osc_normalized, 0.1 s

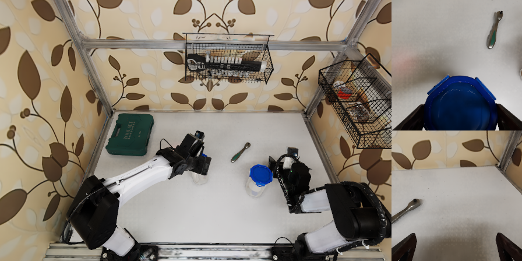R 363 -305 93, 94 -7 -34, -8 -100 -1, 95. L 317 64 152, 52 -30 -80, -40 -91 8, 86. Camera -134 67 885, 64 1 -77, 1 -100 0

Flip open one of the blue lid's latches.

[0.000, 0.000, 0.000, 0.000, 0.000, 0.000, -1.00, 0.003, 0.001, -0.002, 0.007, 0.005, -0.001, -0.67]
